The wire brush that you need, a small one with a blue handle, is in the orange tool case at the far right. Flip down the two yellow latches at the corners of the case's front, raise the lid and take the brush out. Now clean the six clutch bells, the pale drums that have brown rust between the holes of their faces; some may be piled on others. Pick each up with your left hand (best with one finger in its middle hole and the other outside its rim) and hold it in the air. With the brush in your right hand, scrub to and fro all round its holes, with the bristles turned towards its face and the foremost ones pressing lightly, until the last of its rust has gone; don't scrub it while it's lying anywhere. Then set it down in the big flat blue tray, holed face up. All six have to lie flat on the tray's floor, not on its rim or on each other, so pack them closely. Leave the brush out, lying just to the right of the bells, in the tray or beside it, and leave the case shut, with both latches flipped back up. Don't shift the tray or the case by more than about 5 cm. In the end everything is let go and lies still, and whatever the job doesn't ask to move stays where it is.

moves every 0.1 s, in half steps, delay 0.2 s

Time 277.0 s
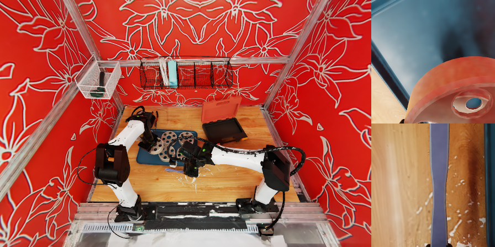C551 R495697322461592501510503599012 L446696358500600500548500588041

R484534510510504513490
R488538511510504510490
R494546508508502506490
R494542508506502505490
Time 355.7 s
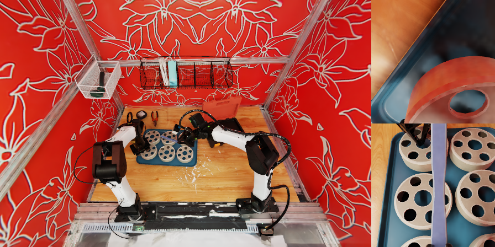C551 R486686365426566510513500599012 L431710359500600502583499556041

L502516491
L502516488494504501490
L502516488494504501490
L502514488
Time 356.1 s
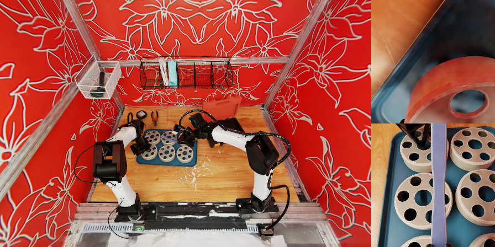C551 R486686365426566510513500599012 L431711359500600502583499556041

L501510493
L500504497
hold
hold
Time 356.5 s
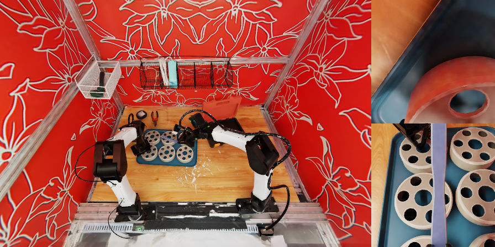C551 R486686365426566510513500599012 L431712359500600500583500555041

R521504497498516499490 L500502497500500500520
R539512493497530497490 L498502499500500500520
R553514492495540496490 L500472497502506501517
R552504496498544499490 L499442494502514501500
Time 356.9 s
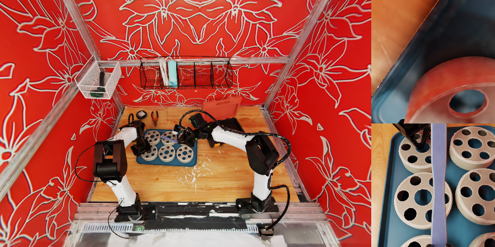C551 R487687364427567510515501599012 L431712359500600501584500554051

R542490506502542501490 L498418496504518501500
R540490507503544503490 L495394509509522502500
R542496509502544501490 L491386514512522502500
R542500506502542501490 L490396510509522502500
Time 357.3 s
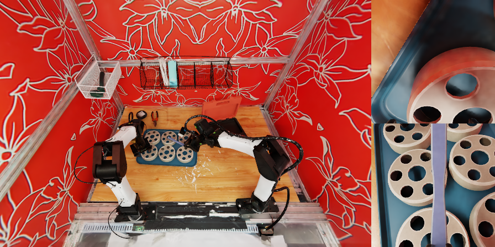C551 R496690362432571521533504594012 L431707359500600501587500549059

R542500503501542498490 L485402509504522501500
R541500500501542498490 L483402512503524503500
R540500499503540500490 L479404516503522503500
R541500497502542501490 L477410515502522501500
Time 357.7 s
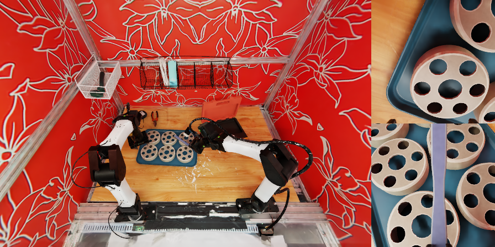C551 R504692362440573533553505585012 L431690364499600508593498537059

R543502499502542501490 L477420512499522502500
R543502499502542501490 L478430511496522502500
R548504498501546498490 L486454501494516501500
R554508498501552498490 L491478492493510499500
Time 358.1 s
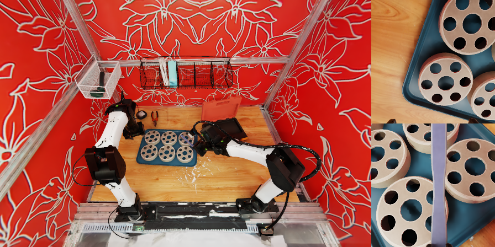C551 R510694360448575541567505574012 L428676369499599513597498526059

R554514498500556497490 L494496485491504498500
R552520496498560496490 L495500491494500498500
R545528498498562496490 L494498498
R543532499497562495490 L494496501
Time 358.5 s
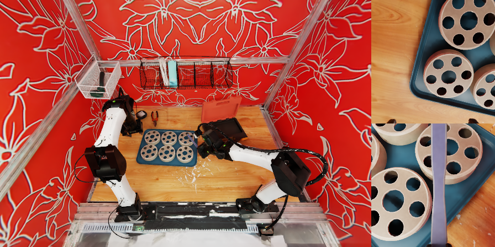C551 R516696359460577550582505557012 L427673368499599511598499521059

R537540499495564493490 L496496502
R534550500495564491490 L497496503
R527550502495562491490
R521534507499556494490
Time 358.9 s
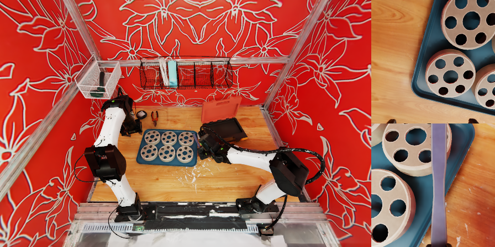C551 R519700358474579556593505537012 L426673369499599511598499522059

R517518511504550495490
R516508508505536497490
R516508506505532494490
R516512503505530494490
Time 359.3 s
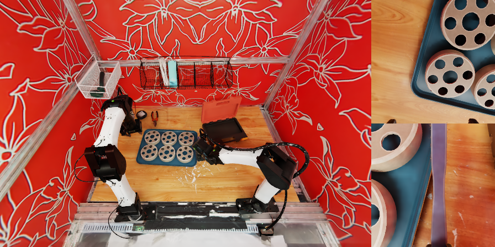C551 R520706358489582556599503514012 L426673369499599511598499522059

R513516503504530493490
R513518503504530493490
R514514501505526491490
R514508501505520491490
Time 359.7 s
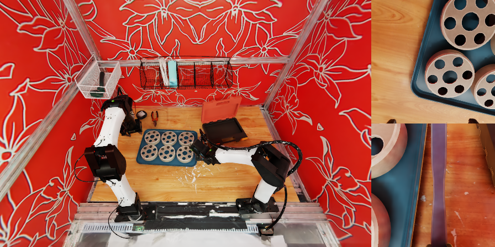C551 R521708358496583556600503502012 L426673369499599511598498522059

R514502501506512492490
R514500501506508492490
R513500503506506492490
R512500502506506492490
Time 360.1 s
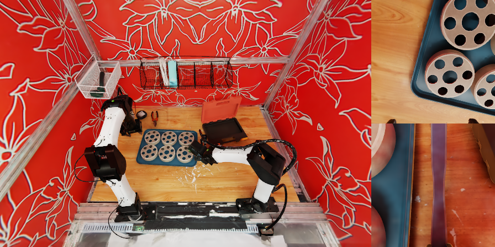C551 R521710358501583556600503494012 L426673369499599511598498522059

R510500500506504492490
R507500501504502493490
R504500501
R504500501
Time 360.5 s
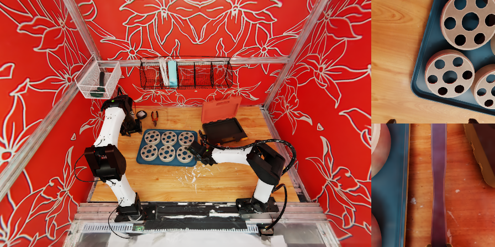C551 R522710359504582558600500492012 L426673369499599511598498522059

hold
hold
hold
hold
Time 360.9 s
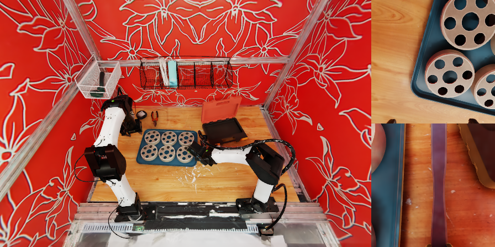C551 R522710359506581558600499492012 L426673369499599511598498522059

R497510500
R497518500
R497524500
R497526500
R500524500
R503526497
R504528495
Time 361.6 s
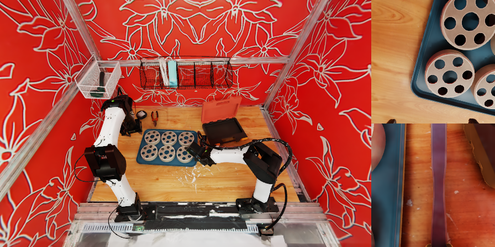C551 R522712359506581558600499492012 L426673369499599511598498522059

R507530495
R505524494
R505518494
R505514494
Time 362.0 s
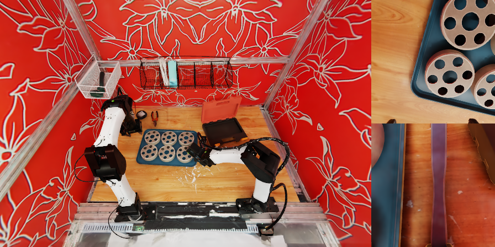C551 R522714359506581558600499492012 L426673369499599511598498522059

R505514494
R507514495
R505512494
R506512492
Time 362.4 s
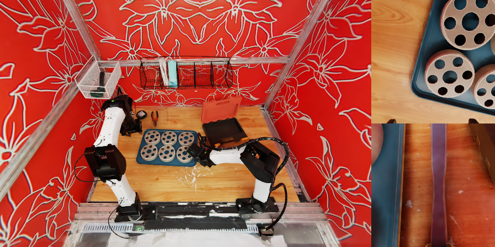C551 R521714359505581559600500492012 L426673369499599511598498522059

R506512492
R508512491
R508512491
R508512491494500498514
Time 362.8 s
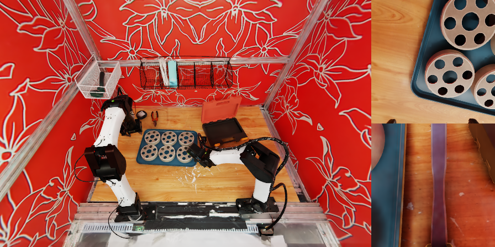C551 R521714360505580560600500492012 L426673369499599511598498522059

R508512491494500498505
R508510491494500498500
R500502497497500500495
hold
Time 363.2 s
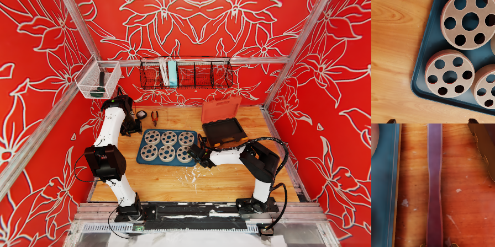C551 R522716359505580559600500492017 L426673369499599511598498522059

R501502496
hold
R500502497497500500510
R498500499497500500510
R498500499497500500507
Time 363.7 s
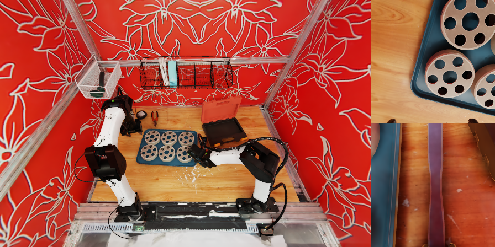C551 R522716359505580559600500492020 L426673369499599511598498522059

hold
hold
hold
R497480500
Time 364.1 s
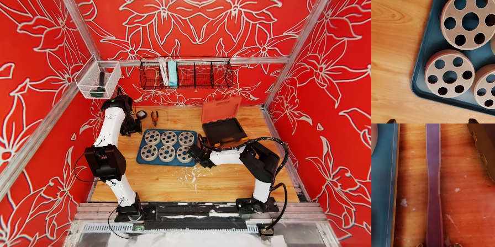C551 R522716359506581559600499491026 L426673369499599511598498522059

R499460502
R499422502
R499382504506500502500
R514376530514488496540
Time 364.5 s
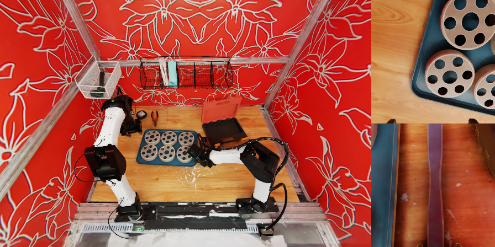C551 R522715357507583555600497492026 L426673369499599511598498522059

R533390551521478487540
R554422560523468472535
R562436567525464464515
R559438567526458462508
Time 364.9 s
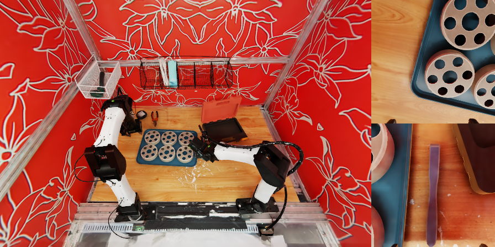C551 R524702360505583556600495498068 L426673369499599511598498522059

R555428571531456463500
R551422576534456466500
R550418578535454464500
R547418578535454464500
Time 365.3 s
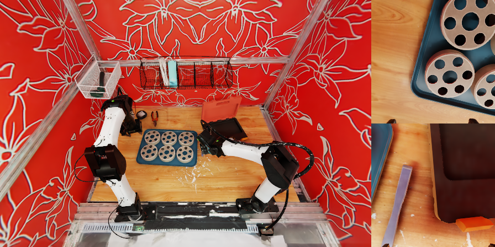C551 R535698367509580560596477516079 L426673369499599511598498522059

R546418577535454464500
R544418575534454466500
R544418575534452466500
R543416574534452466500
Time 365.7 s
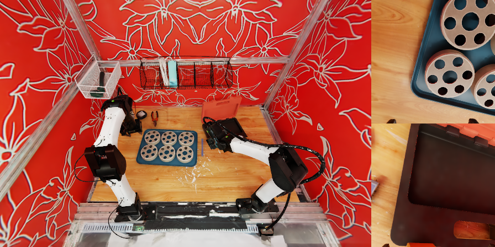C551 R544692376509574567585460533079 L426673369499599511598498522059

R543414574536452465500
R541412573536452465500
R542410571536452465500
R540408571536452465500
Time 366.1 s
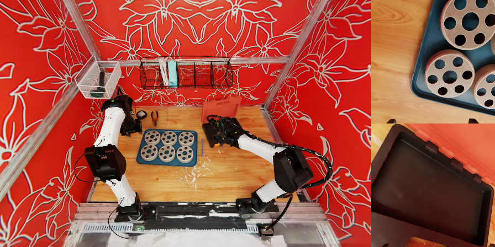C551 R553687385505569572569445547079 L426673369499599511598498522059

R534402575538452464500
R523398579541452463500
R515394585542450465500
R506404588541452463500
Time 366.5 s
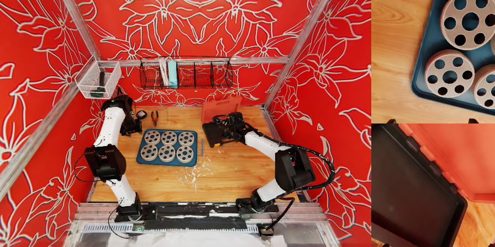C551 R563682394499564577545432558079 L426673369499599511598498522059

R500416585539452462500
R489422582536456462500
R486424574535460467500
R485426565534468471500
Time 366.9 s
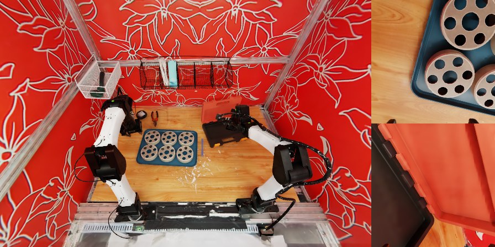C551 R565677403491559580523423559079 L426673369499599511598498522059

R491432549531478481500
R494436545528484484500
R497438542527486486500
R498438543529488487500
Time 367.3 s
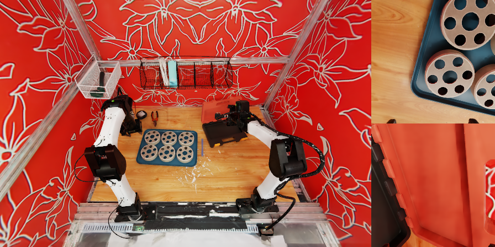C551 R562675410483556581503418557079 L426673369499599511598498522059

R500440541527488489500
R500442541526490488500
R500440541526490488500
R499440538527492489500
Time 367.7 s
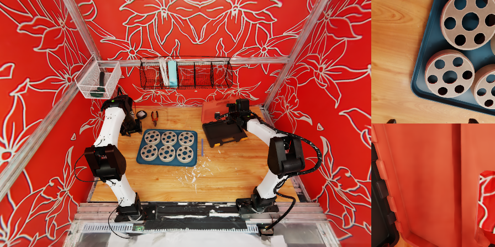C551 R561674413480555581495417555079 L426673369499599511598498522060

R503444531525494492500
R504450527522498495500
R505448525521500497500
R505446525523500498500
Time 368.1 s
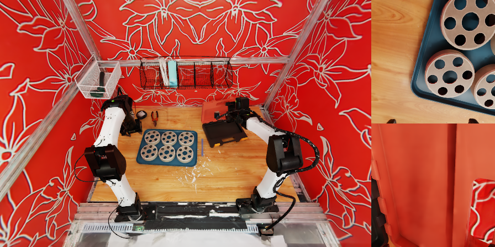C551 R561673415479554582490416553079 L426673369499599511598498522060

R505446525521502499500
R507448524521502499500
R506452521518502500500
R506464515516502500500
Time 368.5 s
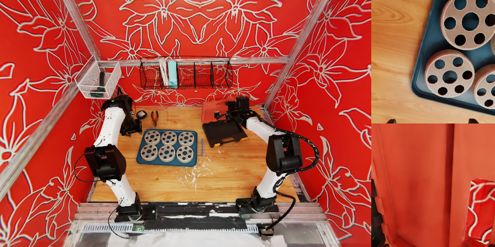C551 R561672416478552582489415551079 L426673369499599511598498522060

R504478508508502499500
R502488504
R502492501
R503496500
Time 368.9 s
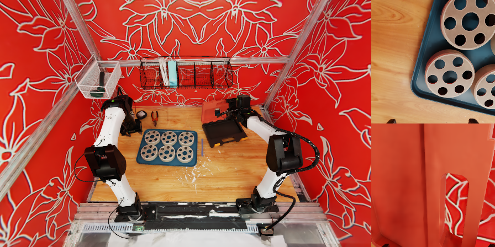C551 R561667418479547586489412545079 L426673369499599511598498522060

hold
hold
hold
R493498512485500496500
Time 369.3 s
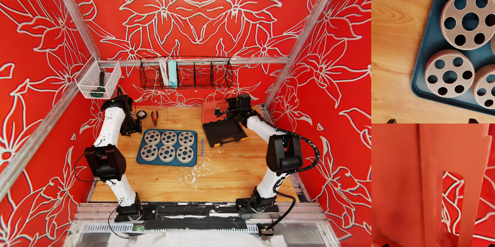C551 R561667419479546586489411545079 L426673369499599511598498522060

R488496527469500493500
R484504538456500490500
R483538533445500488500
R484586513445500488500
R483614499449498489500
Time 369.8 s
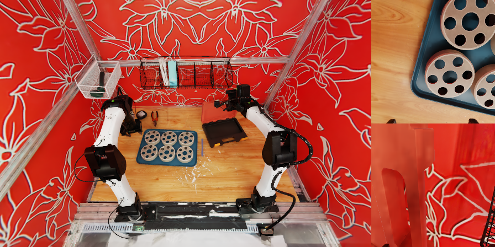C551 R561657427481550585488413548079 L426673369499599511598498522060

R488620477460498493500
R491598470473498496500
R498568452484498497495
R502550437488498498495
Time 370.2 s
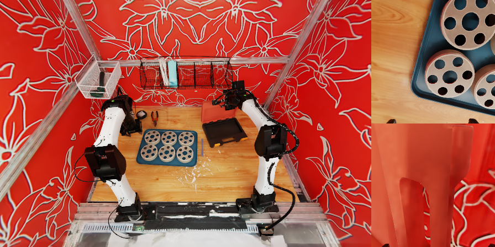C551 R560668430484565574485424563079 L426673369499599511598498522060

R507520423493498499484
R510526407488498498486
R512532404488496498480
R514540405490496500487
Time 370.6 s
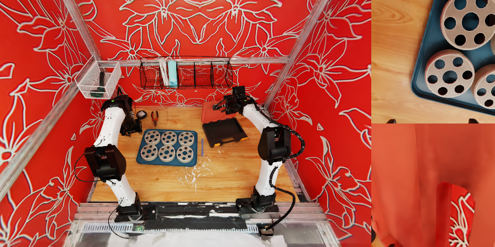C551 R561670424484564575485423563066 L426673369499599511598498522060

R514544408499496502487
R512538414509496505493
R512530422518496507500
R511518434526496509500
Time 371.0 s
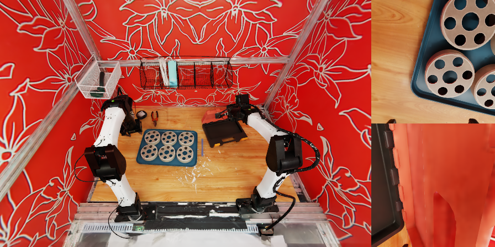C551 R564676407484566573484425564045 L426673369499599511598498522060

R508518447525496508517
R505522453521496507517
R504528464507496504524
R502536466494496501515
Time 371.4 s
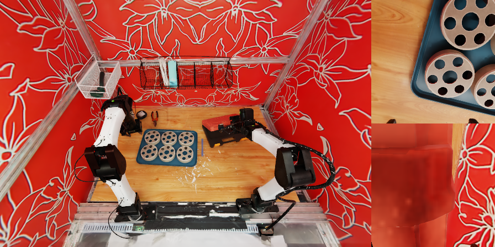C551 R567683395483561577486421560060 L426673369499599511598498522060

R502546473484496497516
R500560474475496495509
R499578479465496495505
R500590484460498493500
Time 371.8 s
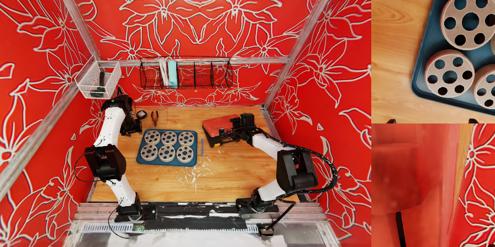C551 R568687393484562576485422561080 L426673369499599511598498522060

R501572480462498492500
R503548474469498493500
R506524461478498495500
R509520451480498496500
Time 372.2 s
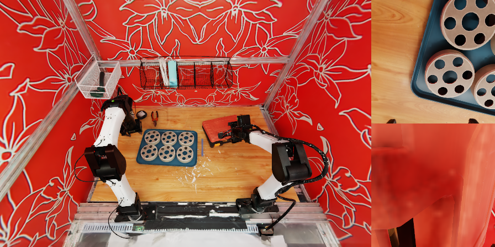C551 R568699390486576563482435574083 L426673369499599511598498522060

R510518441480498496500
R512512435483498496500
R491496426487500497500
R471490416486500499500
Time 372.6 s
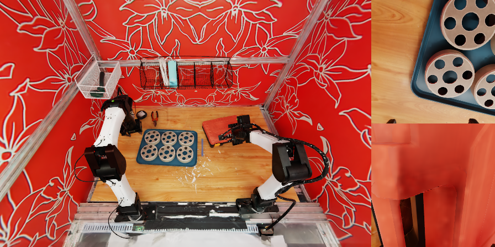C551 R569700386487580558481440578083 L426673369499599511598498522060

R465496420486500499500
R443510427484500500500
R441528436482504500500
R439536442482506500500
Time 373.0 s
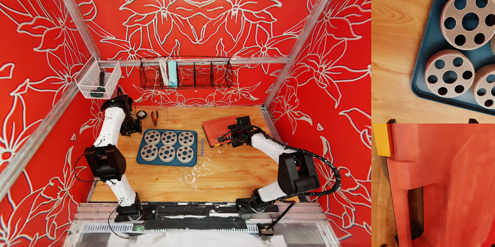C551 R564693379486579560479439576083 L426673369499599511598498522060

R463534454484508500500
R475532458486510499500
R479534462486508499500
R475534461486506499500
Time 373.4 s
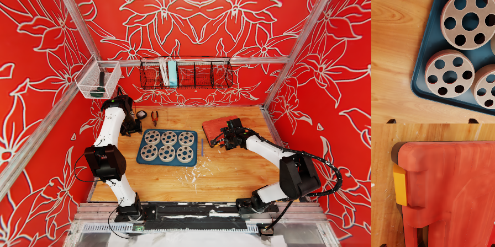C551 R554693375485580558478440577083 L426673369499599511598498522060

R478534464486506499500
R485534467487506497500
R489534470485506496500
R490534471485504496500
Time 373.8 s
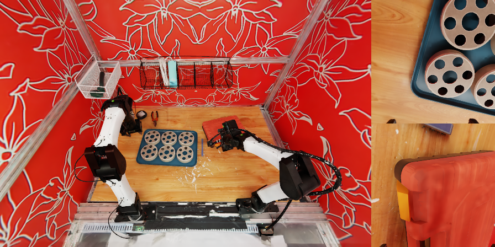C551 R549694373485580558480440577083 L426673369499599511598498522060

R489532473487504497500
R488528474487502497500
R490524474488502498500
R495524478490502497500
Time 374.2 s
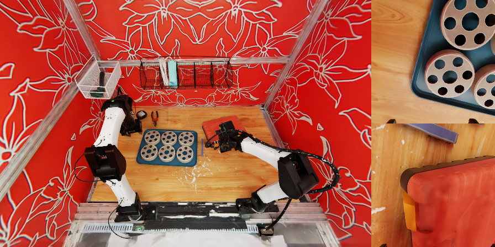C551 R547695372486581557480441578083 L426673369499599511598498522060

R501522480490504497500
R502522481490502497500
R502522481490502497500
R502522481490502497500
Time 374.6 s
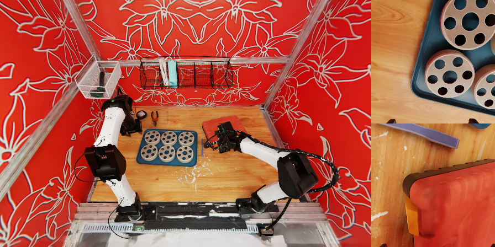C551 R546695372486581557480441578083 L426673369499599511598498522060

R501520483490502497500
R503516487491500498500
R503510490
R502504494
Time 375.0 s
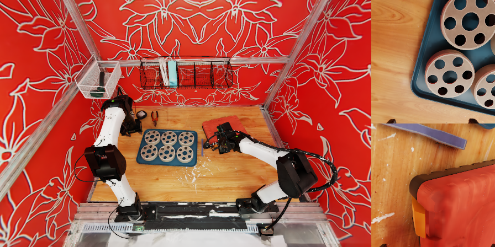C551 R546697370487583554480444581083 L426673369499599511598498522060

hold
hold
hold
R502518504502502501500
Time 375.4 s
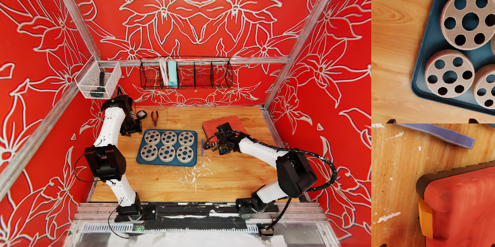C551 R546698369488584553480445581083 L426673369499599511598498522060

R502536507
R502550510502504501500
R500552516
R498536519506504502500
R495524519507504504500
